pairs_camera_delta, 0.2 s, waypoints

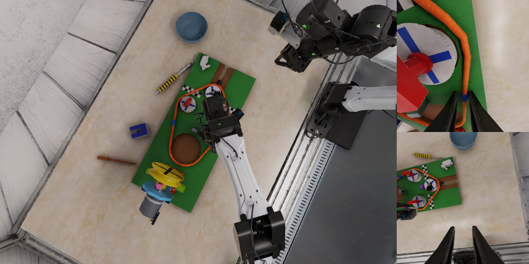R 240 -215 684, -37 -7 92, 61 -77 19, 32. L 56 30 813, -2 15 99, 74 66 -8, 19. Camera 845, 0 -13 -99

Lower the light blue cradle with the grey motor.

R: position x=+0 y=+0 z=+0 grip=-1 | L: position x=+1 y=+2 z=-2 rotation rx=-0.2 ry=+0.2 rz=+0.0 grip=+1
